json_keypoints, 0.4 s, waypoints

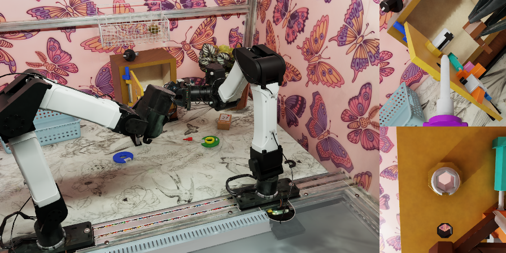R 368 -91 212, 27 96 0, 0 0 -100, 21. L 235 -4 238, 97 -12 -20, -23 -69 -69, 28. Camera -685 148 715, 82 -26 -51, -30 -95 0
{"right": {"points": [335.2, -206.4, 212.1, 367.7, -90.8, 232.1, 367.6, -91.0, 190.9]}, "left": {"points": [118.4, 10.1, 262.5, 229.7, -20.4, 221.9, 240.4, 12.3, 254.7]}}

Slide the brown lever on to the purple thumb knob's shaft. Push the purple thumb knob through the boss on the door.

{"right": {"points": [339.7, -203.7, 223.4, 364.6, -86.4, 233.6, 365.3, -86.5, 213.6]}, "left": {"points": [118.4, 10.1, 262.5, 232.8, -10.9, 231.5, 237.3, 2.8, 245.3]}}
